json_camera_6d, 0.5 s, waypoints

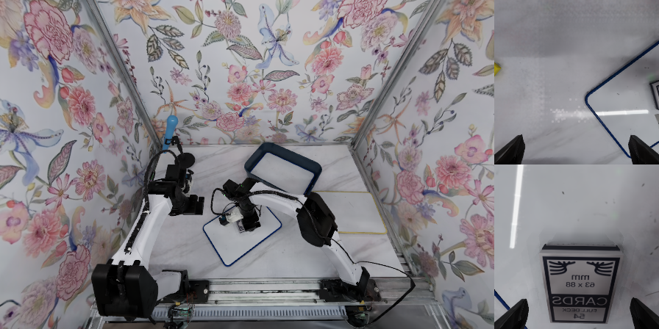R 1 240 896, 1 64 77, -35 -72 60, 90. L -223 172 800, 6 40 91, 100 -1 -6, 94. Camera 886, -1 -64 -77
{"right": {"position": [0.001, 0.240, 0.896], "rotation": [-0.936, 0.279, -0.214, -0.351, -0.719, 0.599], "gripper": 0.090}, "left": {"position": [-0.223, 0.172, 0.800], "rotation": [0.013, -0.915, 0.404, 0.998, -0.012, -0.058], "gripper": 0.094}}

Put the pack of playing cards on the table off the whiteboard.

{"right": {"position": [-0.001, 0.252, 0.913], "rotation": [-0.937, 0.276, -0.215, -0.350, -0.725, 0.593], "gripper": 0.091}, "left": {"position": [-0.223, 0.172, 0.800], "rotation": [0.013, -0.915, 0.403, 0.998, -0.012, -0.058], "gripper": 0.094}}
